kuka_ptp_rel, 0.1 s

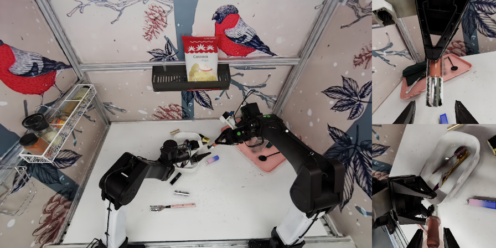R joints 11 101 91 -55 -42 -1, 381 -121 218, 18 72 -66, 42 -67 -62, 21. L joints -32 118 58 61 42 18, 380 -65 171, 29 -96 -2, -91 -27 -32, 46. Camera -79 30 817, 70 0 -72, -2 -100 -2

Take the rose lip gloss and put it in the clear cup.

R: PTP_REL {A1 -1.19, A2 0.70, A3 1.90, A4 -2.24, A5 1.56, A6 -0.98}
R: GRIP(5.5)
L: PTP_REL {A1 0.75, A2 -2.46, A3 -2.18, A4 -2.70, A5 0.61, A6 1.30}
L: GRIP(46.2)
